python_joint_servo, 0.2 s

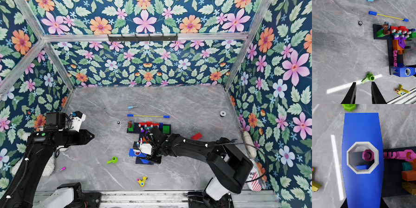R joints 49 90 48 -22 -15 -29, 194 -16 55, 7 48 -87, 99 -15 0, 26. L joints 6 58 52 -55 26 2, 245 258 178, 45 -38 -80, -13 -92 36, 24. Camera -119 -67 883, 62 1 -78, 0 -100 -1
right.servo_j([0.856, 1.570, 0.843, -0.391, -0.257, -0.504])
right.gripper.move(0.026)
left.servo_j([0.110, 1.020, 0.908, -0.967, 0.451, 0.031])
left.gripper.move(0.024)

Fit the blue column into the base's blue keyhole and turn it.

right.servo_j([0.884, 1.548, 0.799, -0.342, -0.203, -0.389])
right.gripper.move(0.015)
